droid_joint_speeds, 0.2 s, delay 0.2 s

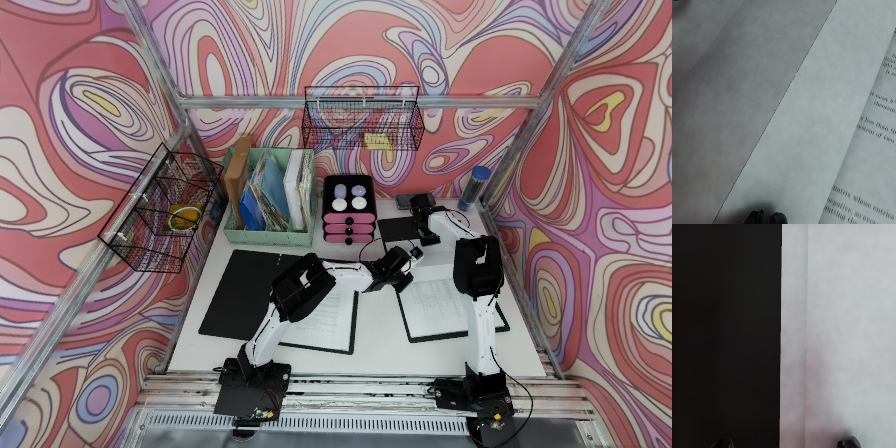R joints 14 135 108 -46 24 92, 520 -244 27, 37 -34 -87, -93 -20 -32, 43. L joints -52 125 80 3 0 0, 345 -144 37, 45 -59 -67, -79 -61 0, 2. Camera -143 38 891, 63 8 -77, 9 -100 -2

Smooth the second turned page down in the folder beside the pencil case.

[-0.02, -0.03, -0.06, 0.06, -0.03, -0.03, 0.54, 0.01, 0.00, 0.01, -0.02, 0.01, 0.00, 0.98]
